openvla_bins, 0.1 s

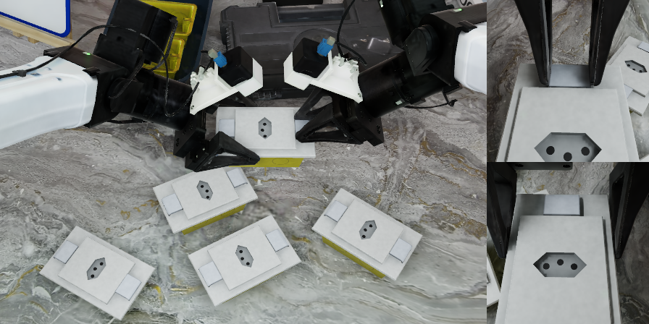R 78 -47 729, -77 35 54, 1 -84 55, 26. L 6 -40 741, 86 27 42, 0 84 -54, 77. Camera 746, 1 -54 -84

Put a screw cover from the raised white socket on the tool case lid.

128 126 125 128 130 127 0 128 128 128 128 128 128 103
